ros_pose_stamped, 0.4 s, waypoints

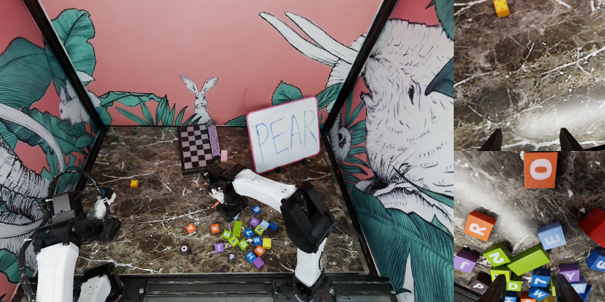R 236 -75 75, -3 -2 -100, 70 -71 0, 46. L 171 321 148, 47 -10 -88, -21 -98 -1, 54. Camera -136 -36 910, 63 -2 -78, -1 -100 2
right_pose: {position: {x: 0.2358, y: -0.0748, z: 0.0746}, orientation: {x: 0.926, y: 0.378, z: -0.017, w: 0.004}}
right_gripper: {position: 0.0461}
left_pose: {position: {x: 0.1708, y: 0.3211, z: 0.1485}, orientation: {x: 0.963, y: -0.104, z: 0.247, w: 0.024}}
left_gripper: {position: 0.0538}

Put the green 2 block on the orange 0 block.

right_pose: {position: {x: 0.1900, y: -0.0544, z: 0.0687}, orientation: {x: 0.819, y: 0.574, z: -0.006, w: 0.000}}
right_gripper: {position: 0.0468}
left_pose: {position: {x: 0.1707, y: 0.3213, z: 0.1484}, orientation: {x: 0.963, y: -0.104, z: 0.247, w: 0.023}}
left_gripper: {position: 0.0541}
